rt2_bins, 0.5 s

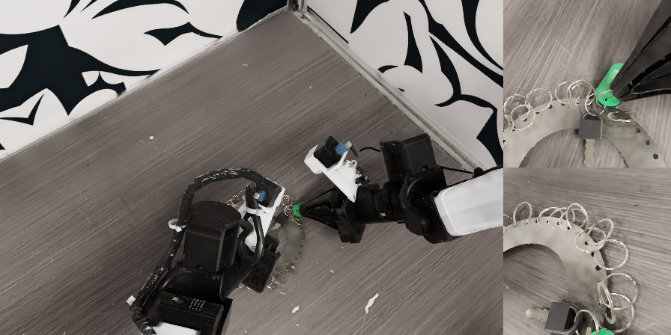R 365 -279 27, 62 57 -54, 46 -82 -33, 2. L 366 -190 64, 29 -74 -61, -93 -37 0, 31. Camera 136 -4 753, 41 -30 -86, -59 -81 0

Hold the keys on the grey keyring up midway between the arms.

0 128 128 128 128 128 128 255 128 128 128 128 128 127 174
